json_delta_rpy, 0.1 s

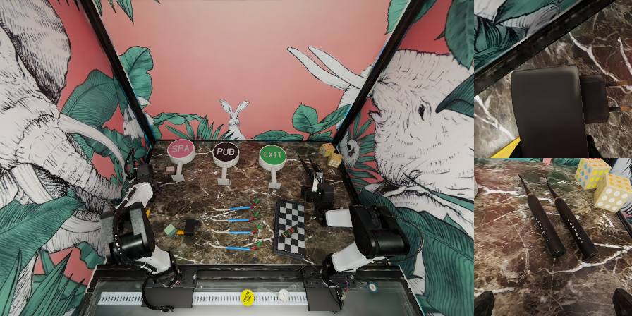R 376 -336 70, 85 -22 -47, -16 -97 18, 97. L 310 468 82, 27 42 -86, 82 -57 -2, 43. Camera -118 60 892, 64 -1 -77, 0 -100 1

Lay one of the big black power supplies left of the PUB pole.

{"left": {"position": {"x": 5.2, "y": -8.8, "z": 2.9}, "rotation": {"roll": 0.0, "pitch": -0.2, "yaw": -3.9}, "grip": 0.00}}
